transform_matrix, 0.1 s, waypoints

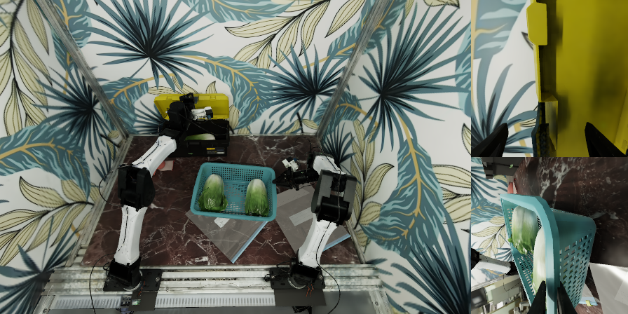R 355 -256 111, 9 86 -51, -7 -50 -86, 13. L 681 124 296, 99 -14 -5, -5 1 -100, 81. Camera -109 -63 883, 62 -2 -79, -1 -100 1
right matrix: 0.993 -0.068 0.091 0.355 -0.113 -0.504 0.856 -0.256 -0.012 -0.861 -0.509 0.111; gripper: 0.013
left matrix: -0.136 -0.051 0.989 0.681 -0.991 0.014 -0.136 0.124 -0.007 -0.999 -0.052 0.296; gripper: 0.081

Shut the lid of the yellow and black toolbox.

right matrix: 0.994 -0.072 0.086 0.355 -0.111 -0.507 0.855 -0.256 -0.018 -0.859 -0.512 0.111; gripper: 0.006
left matrix: -0.142 -0.054 0.988 0.681 -0.990 0.016 -0.141 0.124 -0.008 -0.998 -0.056 0.296; gripper: 0.000
